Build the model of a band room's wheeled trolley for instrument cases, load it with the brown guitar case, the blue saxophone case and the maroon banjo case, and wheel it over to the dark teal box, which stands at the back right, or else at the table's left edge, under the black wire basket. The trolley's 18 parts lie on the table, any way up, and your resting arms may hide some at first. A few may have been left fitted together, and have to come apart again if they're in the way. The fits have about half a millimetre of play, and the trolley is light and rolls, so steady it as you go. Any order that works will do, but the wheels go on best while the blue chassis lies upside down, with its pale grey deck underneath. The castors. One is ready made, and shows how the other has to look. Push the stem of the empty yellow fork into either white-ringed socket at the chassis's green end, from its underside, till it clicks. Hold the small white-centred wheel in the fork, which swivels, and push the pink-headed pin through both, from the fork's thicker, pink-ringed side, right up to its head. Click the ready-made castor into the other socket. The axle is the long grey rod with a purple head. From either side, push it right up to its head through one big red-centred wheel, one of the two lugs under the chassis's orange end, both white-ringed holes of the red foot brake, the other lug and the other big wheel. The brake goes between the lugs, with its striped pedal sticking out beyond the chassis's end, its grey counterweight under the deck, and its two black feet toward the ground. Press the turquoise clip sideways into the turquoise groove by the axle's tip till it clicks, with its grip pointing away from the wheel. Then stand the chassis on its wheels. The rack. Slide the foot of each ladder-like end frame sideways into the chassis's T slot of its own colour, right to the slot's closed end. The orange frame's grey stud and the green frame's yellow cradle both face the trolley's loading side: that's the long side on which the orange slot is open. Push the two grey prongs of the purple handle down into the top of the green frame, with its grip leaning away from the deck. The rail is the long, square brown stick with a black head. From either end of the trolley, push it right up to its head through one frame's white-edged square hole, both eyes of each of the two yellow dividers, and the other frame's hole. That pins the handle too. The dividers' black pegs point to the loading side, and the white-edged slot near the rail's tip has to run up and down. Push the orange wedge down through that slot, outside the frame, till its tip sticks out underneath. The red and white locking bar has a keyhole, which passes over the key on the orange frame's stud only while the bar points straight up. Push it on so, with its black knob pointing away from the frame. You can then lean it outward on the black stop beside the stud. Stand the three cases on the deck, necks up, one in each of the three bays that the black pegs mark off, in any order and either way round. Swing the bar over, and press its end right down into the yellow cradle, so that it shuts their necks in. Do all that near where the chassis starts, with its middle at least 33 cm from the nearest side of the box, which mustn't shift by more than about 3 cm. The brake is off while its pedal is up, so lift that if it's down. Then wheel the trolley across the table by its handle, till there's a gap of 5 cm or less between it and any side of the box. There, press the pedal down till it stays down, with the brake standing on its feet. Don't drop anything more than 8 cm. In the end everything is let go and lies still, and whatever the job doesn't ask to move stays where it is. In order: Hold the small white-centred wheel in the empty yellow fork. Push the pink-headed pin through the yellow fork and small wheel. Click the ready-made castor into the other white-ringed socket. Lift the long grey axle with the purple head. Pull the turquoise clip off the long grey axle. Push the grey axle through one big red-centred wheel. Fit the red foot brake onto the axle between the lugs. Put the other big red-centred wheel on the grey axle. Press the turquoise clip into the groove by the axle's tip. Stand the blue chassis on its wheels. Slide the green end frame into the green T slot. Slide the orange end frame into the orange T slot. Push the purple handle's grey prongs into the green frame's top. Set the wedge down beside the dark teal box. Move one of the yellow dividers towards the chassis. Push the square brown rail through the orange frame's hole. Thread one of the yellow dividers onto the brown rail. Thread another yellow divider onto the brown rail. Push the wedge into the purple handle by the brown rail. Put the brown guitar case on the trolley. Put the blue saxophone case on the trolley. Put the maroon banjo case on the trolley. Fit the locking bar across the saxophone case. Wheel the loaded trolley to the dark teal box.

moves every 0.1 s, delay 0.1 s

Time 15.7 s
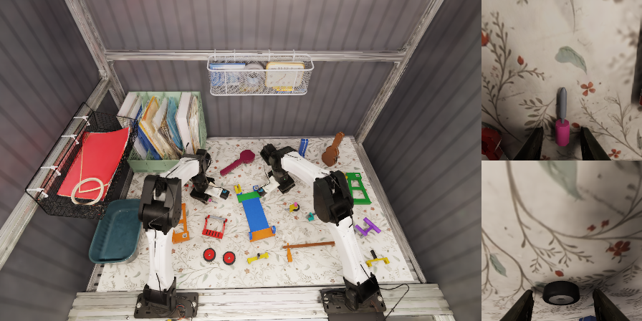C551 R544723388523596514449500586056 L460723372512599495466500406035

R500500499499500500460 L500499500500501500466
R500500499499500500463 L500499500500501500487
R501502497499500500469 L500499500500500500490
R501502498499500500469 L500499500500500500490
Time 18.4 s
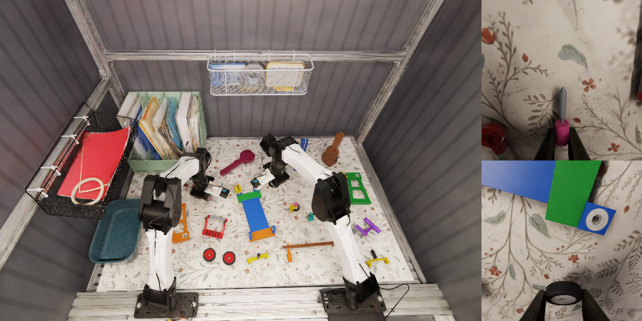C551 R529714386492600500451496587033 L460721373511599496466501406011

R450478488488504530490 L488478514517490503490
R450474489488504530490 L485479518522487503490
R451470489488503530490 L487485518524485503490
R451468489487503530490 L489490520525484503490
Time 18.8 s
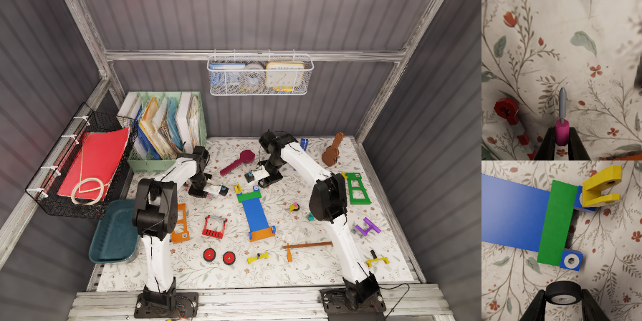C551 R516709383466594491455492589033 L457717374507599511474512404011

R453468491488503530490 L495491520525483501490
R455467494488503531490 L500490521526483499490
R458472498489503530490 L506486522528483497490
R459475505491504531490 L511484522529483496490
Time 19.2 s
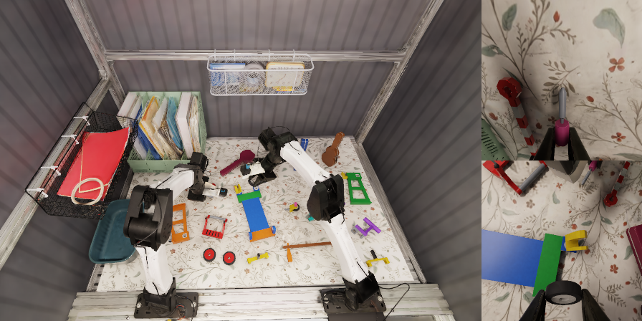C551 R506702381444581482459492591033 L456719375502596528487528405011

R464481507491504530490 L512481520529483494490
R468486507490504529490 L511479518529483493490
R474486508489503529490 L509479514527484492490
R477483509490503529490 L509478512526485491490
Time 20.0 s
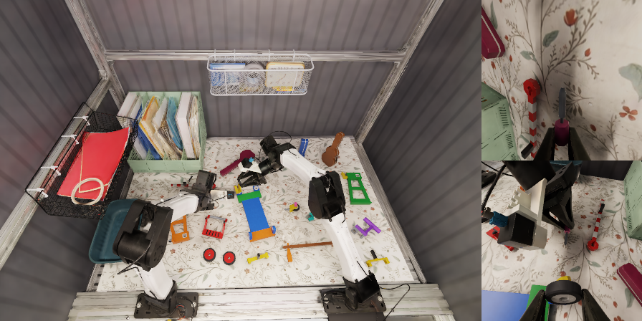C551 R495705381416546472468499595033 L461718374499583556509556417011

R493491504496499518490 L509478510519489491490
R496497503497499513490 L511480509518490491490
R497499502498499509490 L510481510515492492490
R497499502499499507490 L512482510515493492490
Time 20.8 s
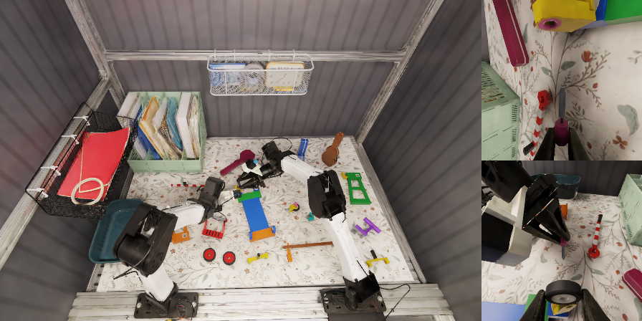C551 R495707381410532470468500595033 L469715374499573568521567429011

R497493501500500504490 L508492507507497496490
R498493501500500503490 L509493508507497496490
R498494501 L510494508506498497490
R499494501 L511494508506498497490
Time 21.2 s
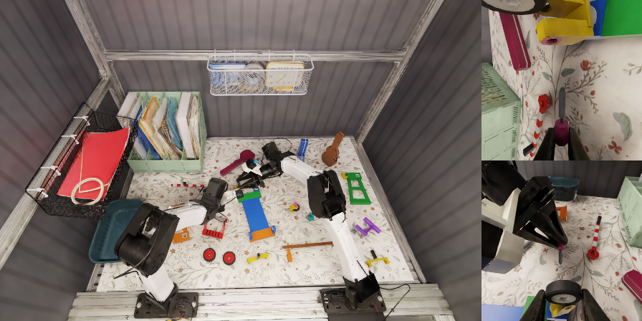C551 R494707382409530470468500595033 L471716373500573569522567429011

R499495500 L509492509506498497490
R500496500 L506489511507498496490
R500496500 L504488511507497496490
R500497500 L503488511507497496490
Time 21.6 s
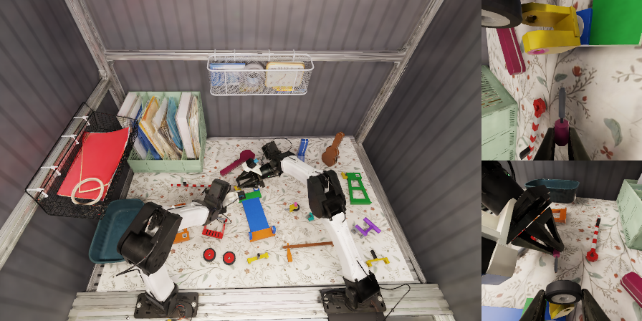C551 R494706382409529470468500595033 L473716373500573568521567429011

R500497500 L503488511507497496490
R500497500 L503489511507498497490
R500497500 L503489510506498497490
R500497500 L503492508505499498490
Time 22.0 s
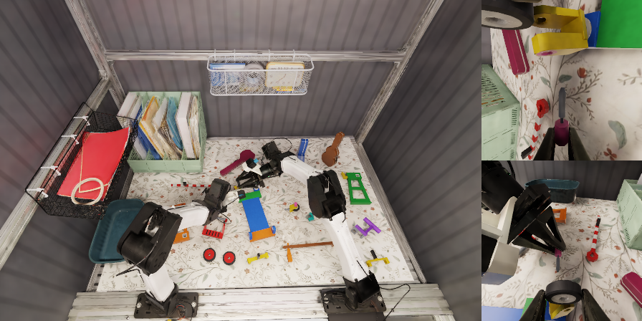C551 R494706382409529470468500595033 L473715374500571571524569431011

R500497500 L502495505503499498490
R500497500 L501498502
R500497500
R500497500
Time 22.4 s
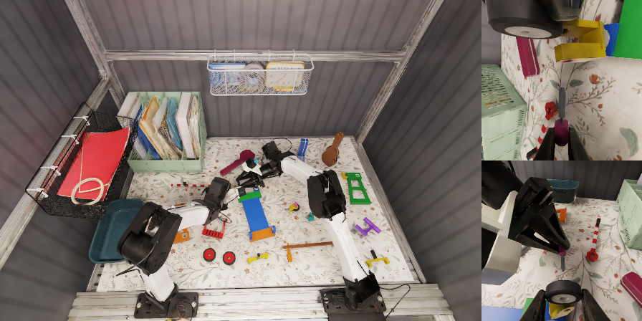C551 R494706382409529470468500595033 L473713376500568573526571434011

R500497500
R500497500
R500497500 L503492507507502501490
R500497500 L506482514515504502490
R500498500 L509483513519506504490
L509490507520507506490
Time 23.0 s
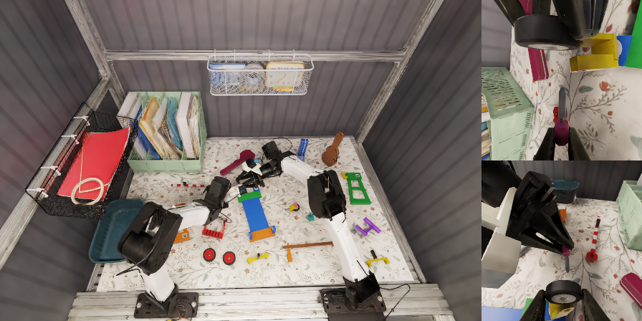C551 R494706382409529470468499595033 L475710378502562578525575439011

L505505498512506507490
L501510495506505507490
L499509494503503506490
L498509494501502505490
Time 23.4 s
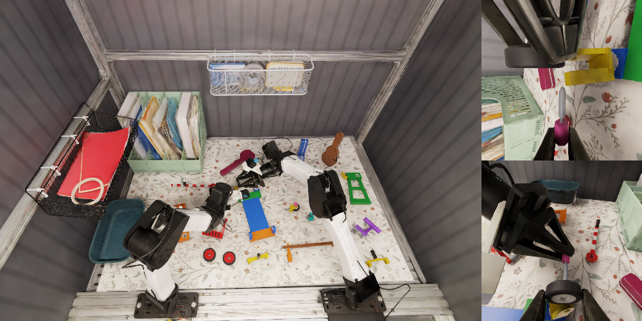C551 R494705382409529470468499595033 L477711379504553585518583447011

L498510493500502504490
L498510494499502504490
L498508495499501503490
L500506497499501503490
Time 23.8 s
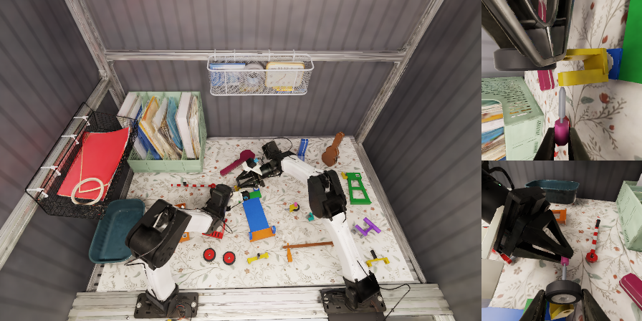C551 R494705382409529470468499595033 L478712378504553585517584448011

L501505497499501503490
L501504499
L502503500
L501502501
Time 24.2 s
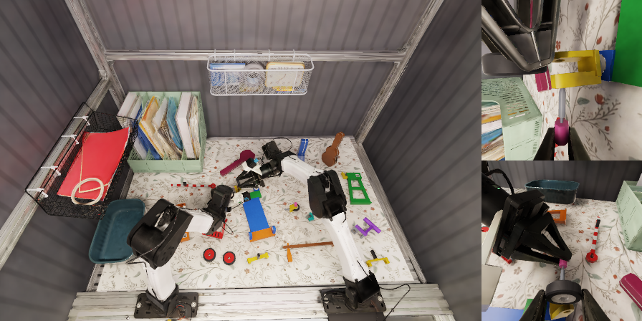C551 R494705382409529470468499595033 L478714378503553585516583447011

L501500502
L500500502
L500500503
L499501503
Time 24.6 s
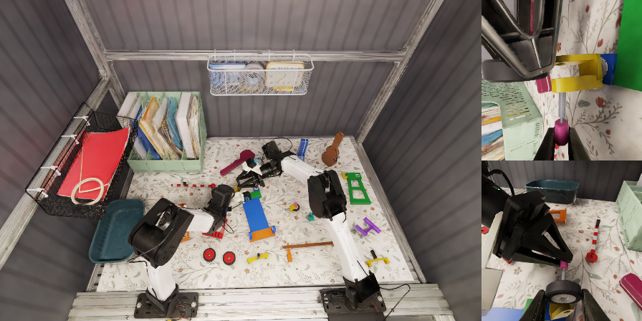C551 R494705382409529470468499595033 L479713379503553585516584447011

L499502503
L498502501
L498502500
L498502500
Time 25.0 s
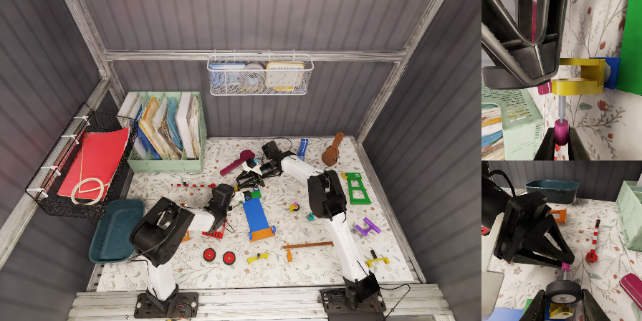C551 R494705382409529470468499595033 L479713379503553585516584447011

L498502500
L498502500
L499502499
hold
hold
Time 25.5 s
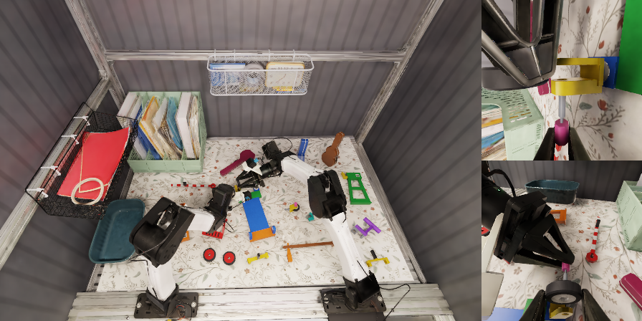C551 R494705382409529470468499595033 L479713379503553585514584447011

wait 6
R498499504499501501490
R496497508499503501490
R498499505497503501490
R500501501495503500490
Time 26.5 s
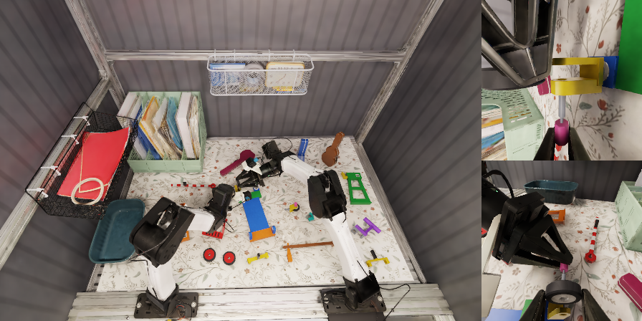C551 R493706383409528471470500595033 L479713379503553585514584447011

R500499499496502500490
R499493501
R498489503
R498489504503500503490
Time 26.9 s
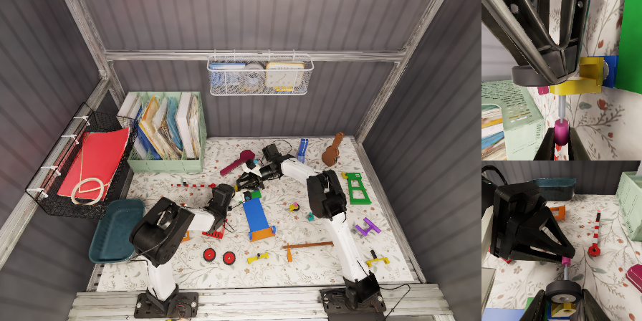C551 R494709382409528471471506596033 L479713379503553585514584447011

R499492503503500502490
R499494503502500502490
R499497502
R499498502
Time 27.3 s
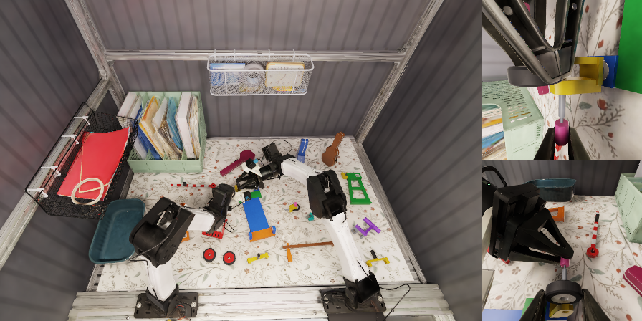C551 R494709382408528471471504596033 L479713379503553585514584447011

R500501501
R500503501
hold
hold
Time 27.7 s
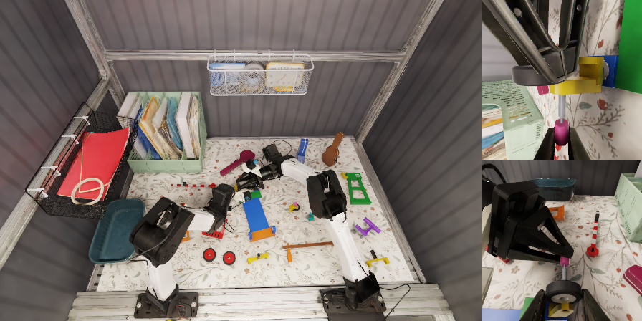C551 R494709382408528472471504596033 L479713379503553585514584447011

hold
hold
hold
hold
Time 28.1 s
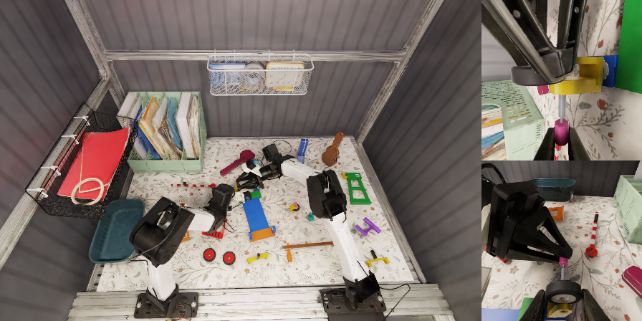C551 R494709382408528472471502596033 L479713379503553585514584447011

hold
hold
hold
hold
hold
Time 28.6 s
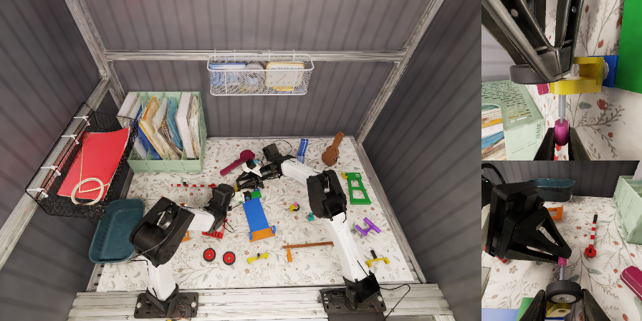C551 R494709383408528472472502596033 L479714379503553585514584447011

hold
hold
hold
R499504501500501500490
R499506502501502501490
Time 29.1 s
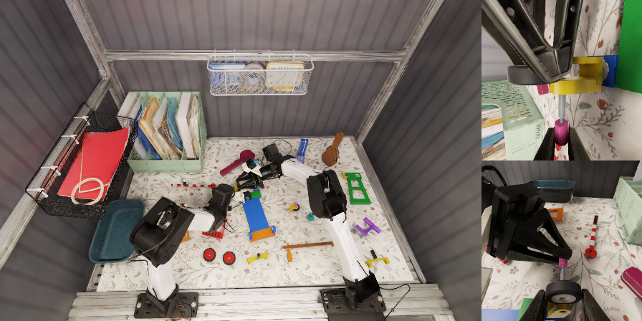C551 R494709383408527472471502596033 L479714379503553585514584447011

R499509501500502501490
R499507501
R499503502501501501490
R500503500
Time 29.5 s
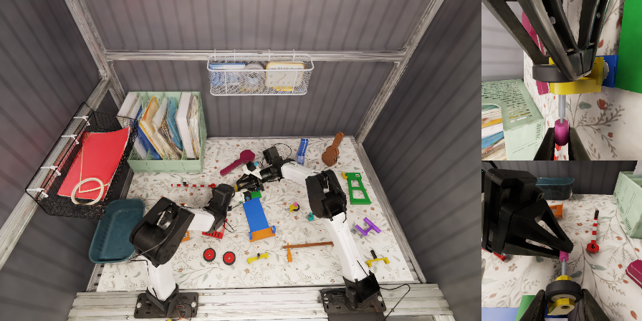C551 R494712382407526473473504596033 L479714379503553585514584447011

R500504499500501500490
R500503499
hold
R499497502
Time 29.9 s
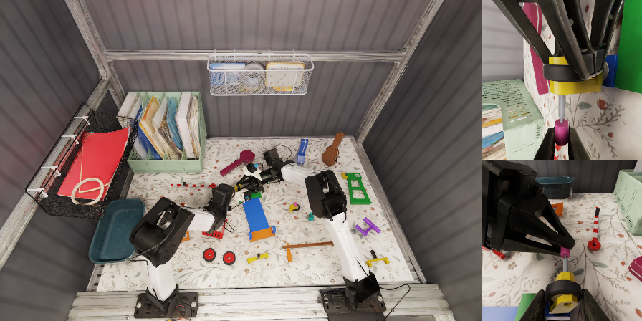C551 R494714381407526473473505596033 L479714379503553585514584447011

R500497502
R500498501
R500497501
R500498501
R500498501
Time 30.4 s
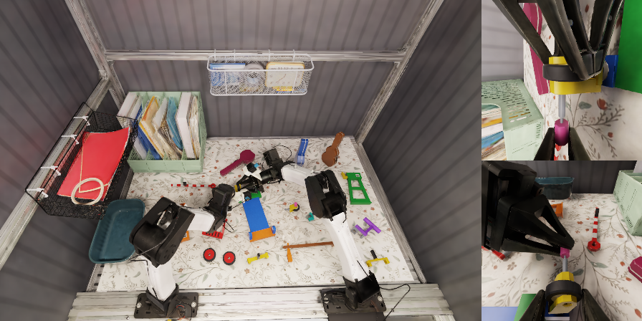C551 R494714382407526473473505596033 L479714379503553585514584447011

R500498501
R500498501
R500498501
R500498501
R500498501
R499497502502498499490 L500500500
R499496503503496498490 L500500501501498500490
R499496504503496498490 L501500501
R500504501501497499490 L503500501501497500490
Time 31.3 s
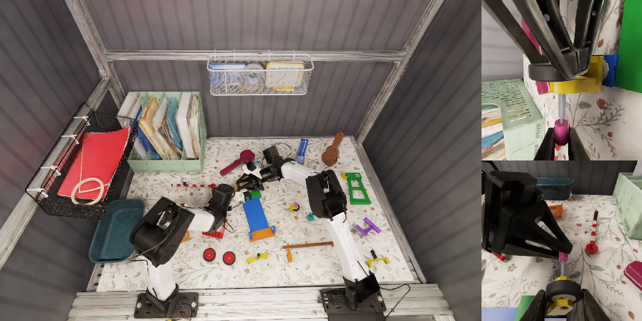C551 R493708384407527473472499596033 L479714379502553585514584447011

R502520494496498497490 L504499502502497500490
R502525494494499497490 L507499502502497500490
R502524495495499498490 L510494504503498499490
R501523496496499498490 L511488507505498498490
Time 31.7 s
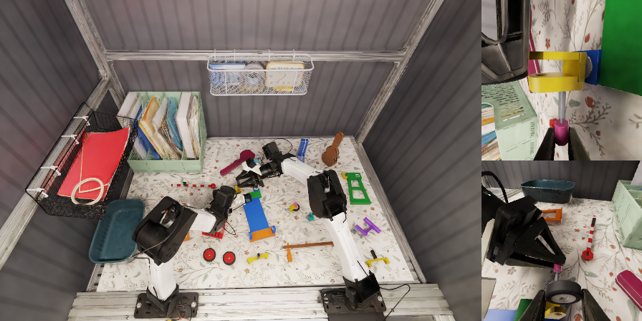C551 R493707383408528472471499596033 L479717378500556583512582445011

R501520497497499499490 L510484510506498497490
R500511498 L510483511507498496490
L509482512507498496490
R499495502 L509481512507499495490
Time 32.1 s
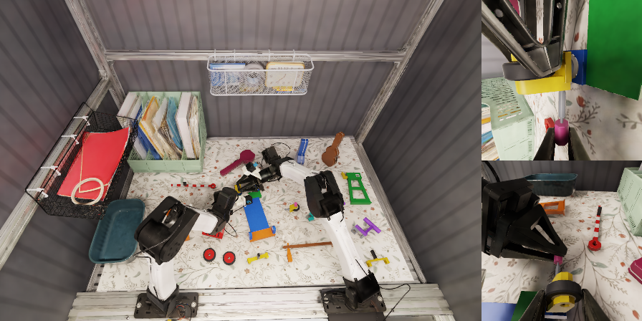C551 R494714382409528471470504595033 L479719377498557582511582444011

R499495502 L509480513507499495490
R499495502 L509480513507499495490
R499496501 L509482512507499496490
R499497500 L508485509506500496490
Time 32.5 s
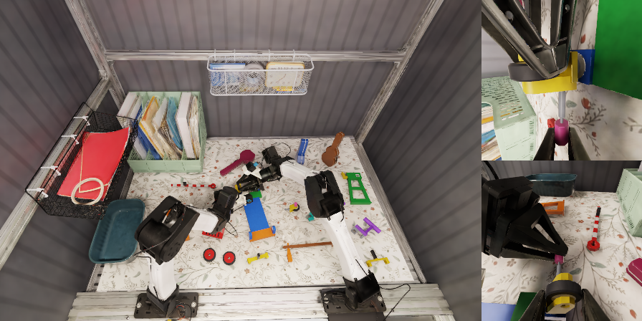C551 R494714383409528471471503596033 L479717378498555583513583445011

R499497500 L507489506504500497490
R498497499 L505493504503501497490
R498497498 L505494503502501498490
R498497498 L504495502502501498490
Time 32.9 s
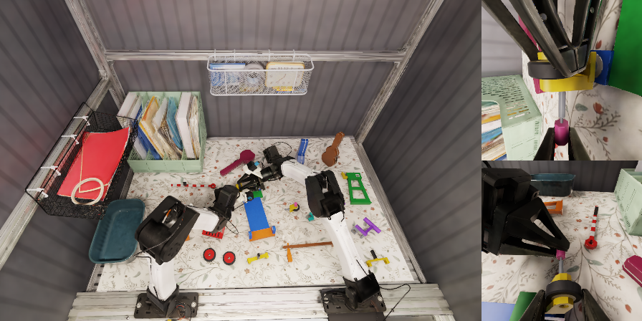C551 R495714384408528472471503596033 L480715379497553585514584448011

R498497498 L504495502
R498498498 L504495502
R498498498 L504496502
R498497498 L504496502
R498498498 L504496502
R498498498 L504496502
R498498499 L504496502
R498498499 L504496502
R498498499 L503497501
R498498499 L504496501
R498498498 L503497501
R498498499 L503497501
R498498499 L503497501
R498498499 L503497501
R498498499 L503497501
R498498499 L503497501
R498498499 L503498501
R498498499 L503497501
R499499498 L503498501
R499499498 L503498501
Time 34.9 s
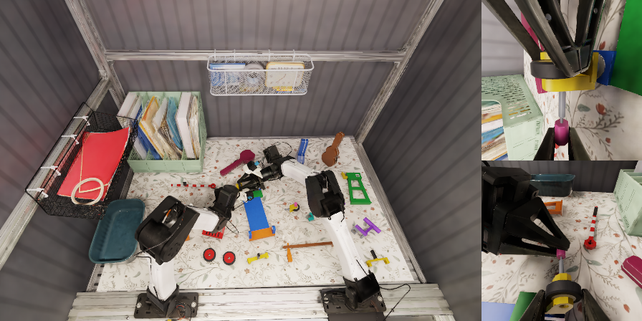C551 R495713384408528472471502596033 L480714380497552585515585449011

R499499498 L503498501
R499499498 L503498501
R499499498 L503498501
R499499498 L503498501
R499499498 L503498500
R499499498 L503498501
R499499498 L503498501
R499499498 L503498501500500499490
R499499498 L504498502
R499499498 L505498503501499499490
R498499498 L507498503
R497499497 L506500502
R500504500 L496505500499497502490
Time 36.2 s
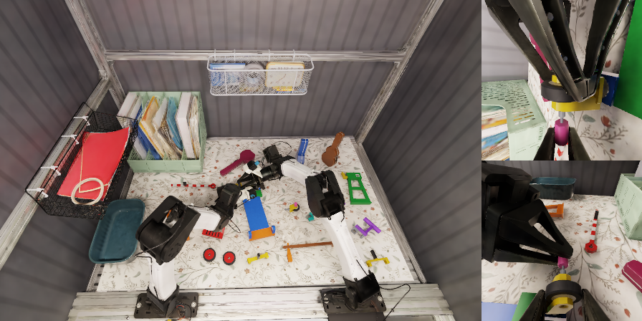C551 R494712383408526470470502595033 L484712381501550587517585451011

R505506504500503497490 L488507500498495504490
R505506504500502497490 L488507500498495504490
R505505504500502497490 L488507500498495504490
R504505503499502498490 L488507499498495504490
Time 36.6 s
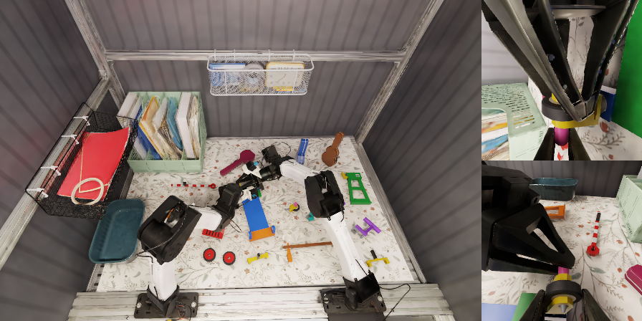C551 R494712382408526470469501595033 L486712381502550587517585451011

R504504503 L488507499498495504490
R504504503 L488506499498495504490
R504504502 L488505499498495504490
R503503502 L488505498499496504490
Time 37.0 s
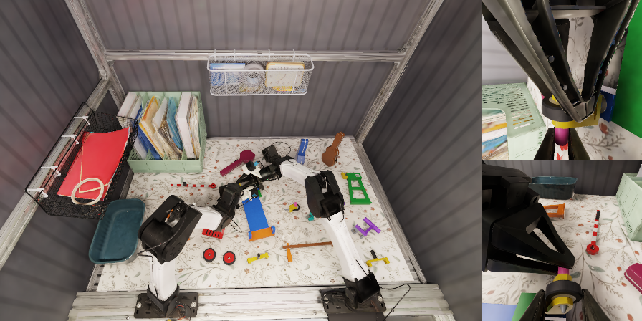C551 R494712383408527471470501595033 L486712381502550587517585450011

R503503502 L489505498499496503490
R503503502 L489505498499496503490
R503502502 L489505498499497503490
R503502502 L490504499499497503490
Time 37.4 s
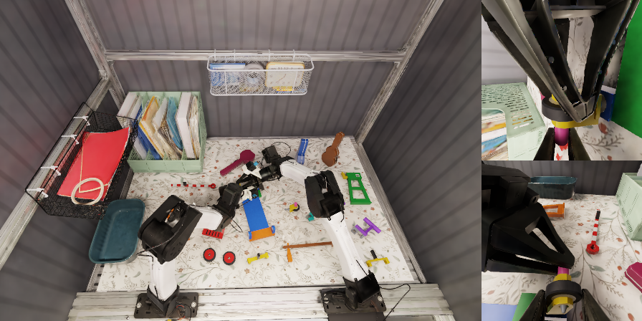C551 R494712383408527471470502595033 L486712381502550586517585450011

R503502502 L490504498499497503490
R502502502 L491504498499497503490
R501502501 L493504498499498502490
L493504498
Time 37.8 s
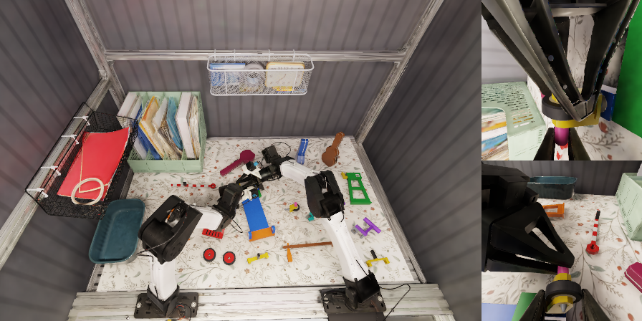C551 R494712383408527471470502595033 L485712381501550586517585450011

L494504498
L494504498
L495503498
L495503499
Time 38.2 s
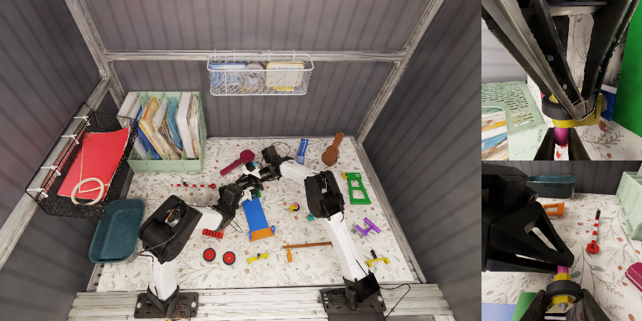C551 R493713382409528471470502595033 L485713381500550586517585450011

L496503499
L496503499
L497503499
hold
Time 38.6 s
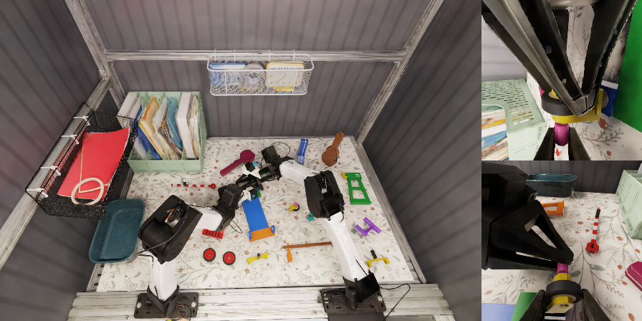C551 R493713383409529471471502596033 L484713381499550586517585451011

R501498499
R501498499
R501498499 L502502499498501500490
R501498499 L504503499497502500490
R500498499 L505503500497503500490
R499498498 L508503500496504500490
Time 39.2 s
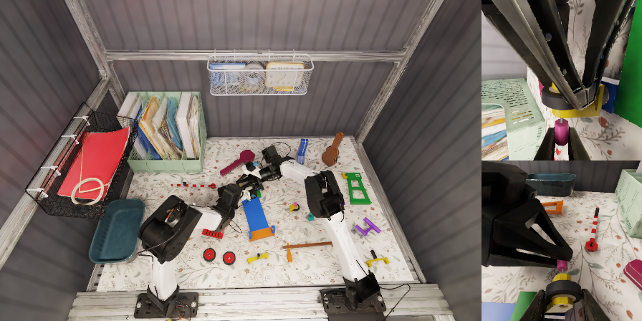C551 R494713383409529472471502596033 L484713381498550586517585451011

R499498498 L509502502496504499490
R499498498 L510501503496505499490
R499498498 L510501502497504499490
R498498497 L509501502497504499490
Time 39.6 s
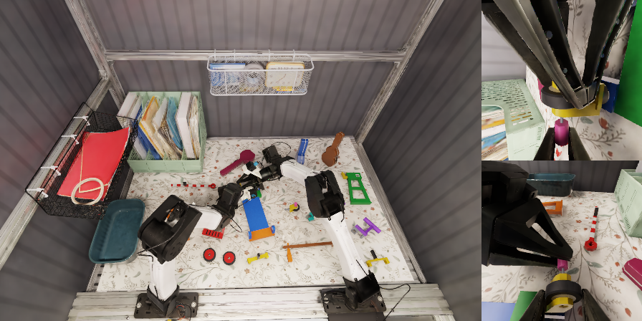C551 R494713383408529472471502596033 L484713381499551586517585449011

R498499497 L509501501498504499490
R498498497 L509501501498504499490
R499499498 L508501501498503499490
R499499498 L508501501498503499490
L508501501498503499490
R498499499 L506501500498503499490
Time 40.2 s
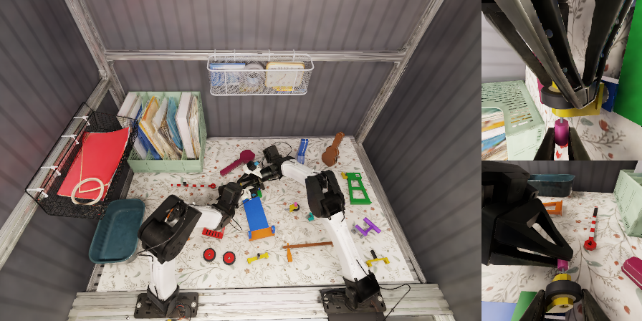C551 R495713384408528472472502596033 L485713382500552585516584448011

R498500498 L506502500
R497499498 L505501500
R497499498 L504501499
R497499498 L503501499
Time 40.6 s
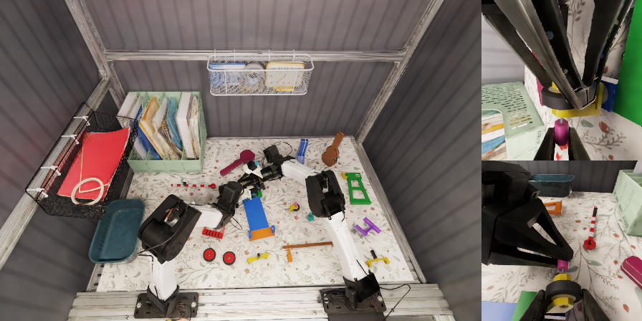C551 R495713384408528472472503596033 L485713382501553585516584448011

R497500498 L503501499
R498500498 L502501499
R498500499 L502501499
R498500498
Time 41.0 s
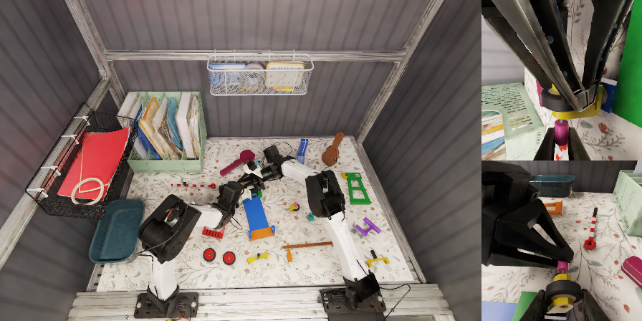C551 R495713384408528472472503596033 L485713382501553585516583447011

R498500499
R498500499
R498500499 L502501501500501500490
L504501502500503500490
L506501503500504500490
L507501504500504500490
L507501504500504500490
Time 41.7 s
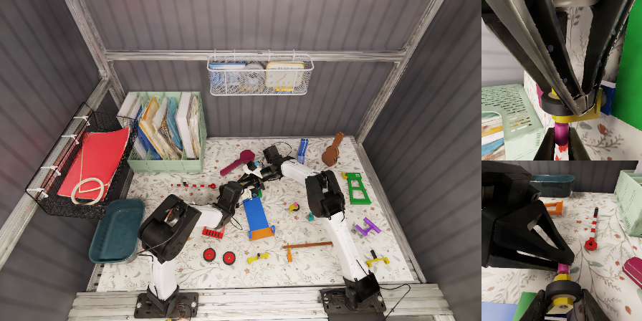C551 R495713383408528472471503596033 L486713382503553584516583447011

L504501503500503501490
L503501502
L503501502
L503501502
L503501502
